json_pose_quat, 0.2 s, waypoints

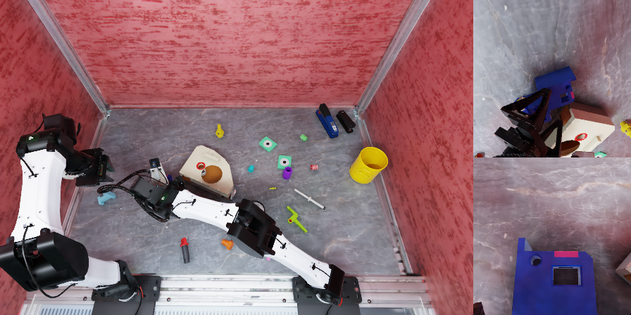R 324 226 71, 67 24 -70, 31 -95 -2, 91. L 284 345 223, 22 -19 -96, 97 5 22, 28. Camera -83 -38 924, 52 1 -85, 1 -100 -1
{"right": {"position": [0.324, 0.226, 0.071], "rotation": [0.071, -0.912, -0.141, -0.378], "gripper": 0.091}, "left": {"position": [0.284, 0.345, 0.223], "rotation": [0.148, 0.690, 0.709, 0.010], "gripper": 0.028}}

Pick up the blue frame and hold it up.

{"right": {"gripper": 0.089}, "left": {"position": [0.273, 0.343, 0.228], "rotation": [0.165, 0.695, 0.699, 0.021], "gripper": 0.029}}
